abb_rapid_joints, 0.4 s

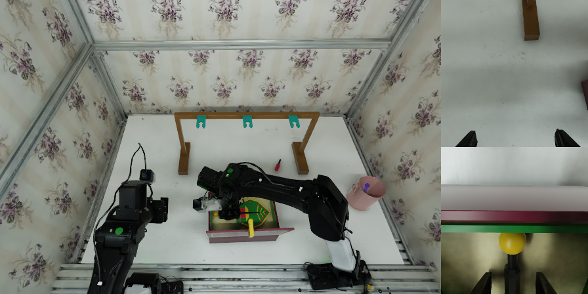R joints 57 120 99 -67 -1 -29, 222 38 80, 2 3 -100, 100 -7 2, 38. L joints -8 46 46 -49 -1 0, 235 272 188, 65 -8 -75, -14 -99 -2, 66. Camera -109 95 891, 61 -6 -79, -10 -99 0
T_ROB_R: MoveAbsJ [57.1,120.0,98.9,-67.4,-0.6,-29.4], vmax, fine, tool0;
T_ROB_R: g_MoveTo 38.3;
T_ROB_L: MoveAbsJ [-7.9,46.5,45.8,-49.1,-0.8,0.3], vmax, fine, tool0;
T_ROB_L: g_MoveTo 65.8;

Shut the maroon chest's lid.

T_ROB_R: MoveAbsJ [55.7,115.9,103.3,-74.3,-0.7,-27.5], vmax, fine, tool0;
T_ROB_R: g_MoveTo 38.4;
T_ROB_L: MoveAbsJ [-18.2,37.4,42.9,-46.5,-7.4,6.5], vmax, fine, tool0;
T_ROB_L: g_MoveTo 66.1;
